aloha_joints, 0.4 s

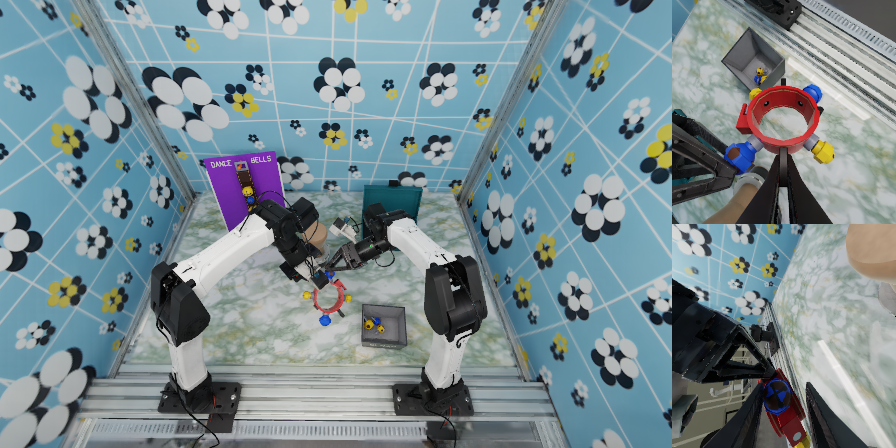R joints 20 107 86 -64 -65 -18, 288 -39 193, -27 87 -42, 47 -26 -84, 43. L joints -39 110 106 -81 27 101, 249 7 191, -23 -41 -88, -65 74 -18, 8. Camera -110 -53 880, 63 1 -78, 1 -100 0
[-0.676, 1.912, 1.857, -1.405, 0.478, 1.762, 0.09, 0.347, 1.872, 1.499, -1.124, -1.130, -0.309, 0.46]

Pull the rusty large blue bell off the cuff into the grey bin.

[-0.675, 1.911, 1.856, -1.404, 0.483, 1.758, 0.00, 0.358, 1.823, 1.441, -1.087, -1.125, -0.287, 0.47]
